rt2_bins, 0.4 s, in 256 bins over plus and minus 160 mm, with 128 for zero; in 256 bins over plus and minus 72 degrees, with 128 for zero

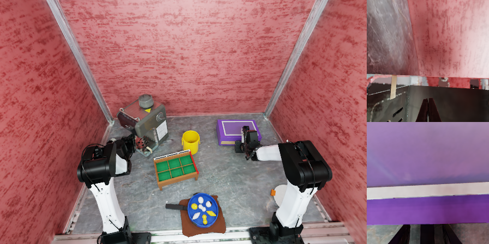R 452 -285 32, 71 -5 -71, -7 -100 0, 35. L 503 354 92, 99 -2 -17, 17 -9 98, 0. Camera -99 62 803, 70 -1 -71, -4 -100 -2

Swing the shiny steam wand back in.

0 128 128 128 128 128 128 158 130 99 128 129 129 133 255
